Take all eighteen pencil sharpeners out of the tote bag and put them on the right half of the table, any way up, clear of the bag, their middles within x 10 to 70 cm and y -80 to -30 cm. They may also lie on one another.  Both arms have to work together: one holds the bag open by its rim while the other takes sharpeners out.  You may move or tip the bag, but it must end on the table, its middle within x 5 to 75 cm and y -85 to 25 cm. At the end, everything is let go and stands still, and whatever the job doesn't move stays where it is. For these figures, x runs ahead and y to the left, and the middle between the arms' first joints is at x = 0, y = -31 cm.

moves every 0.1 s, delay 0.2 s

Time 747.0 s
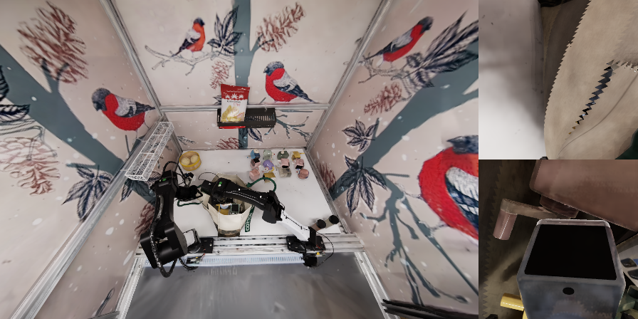C550 R474702340496598520599501515076 L445680340553581526584446497011

R506527502496501495500
R506524501496500495500
R506522500496500495500
R507521499496500495500
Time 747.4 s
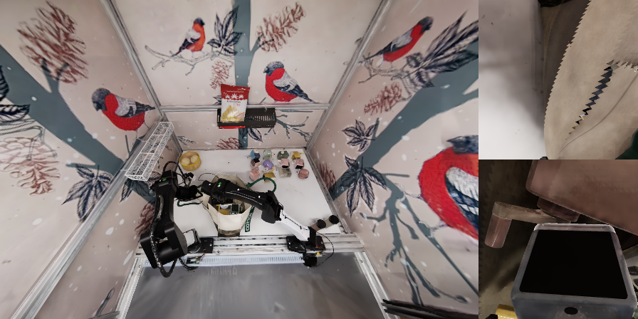C550 R474704341497598520599500515076 L445680340553581526584446497011

R507521499496501495500
R507521499496501495460
R507518499496501495460
R502515498497500497460
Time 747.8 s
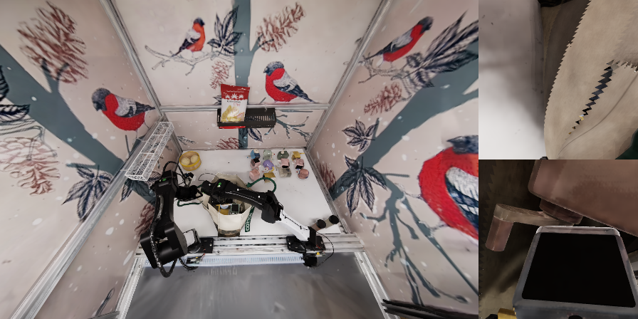C550 R475705341498598520599499515067 L445680340553581526584446497011

R501515498497500498460
R501514497497500498460
R501514498497500498490
R501514498498500498490
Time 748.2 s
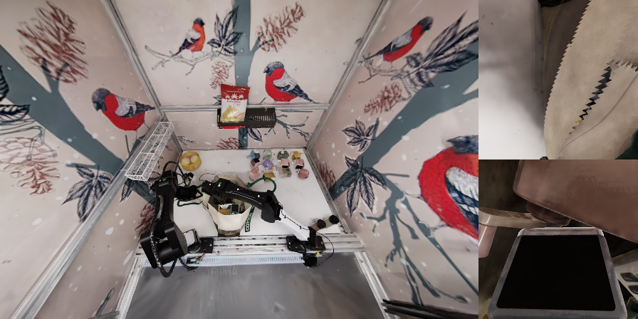C550 R476706341499598519599498515057 L445680340553581526584446497011

R501514498498500498490
R501514498497500498490
R501514498497500497490
R501514498498500498490
R501514498498500498490
R501514498498500498490
R502514498498500498490
R501499497499500500490
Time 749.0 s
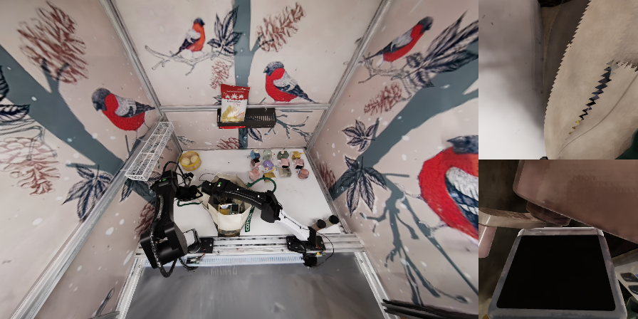C550 R476706341499598519599498515057 L445680340553581526584446497011

R501484495500500502490
R501464495502500506490
R500443496504500510490
R499420498507501516490
R499423498507501516490
R499410499509501520490
R501406499510500521490
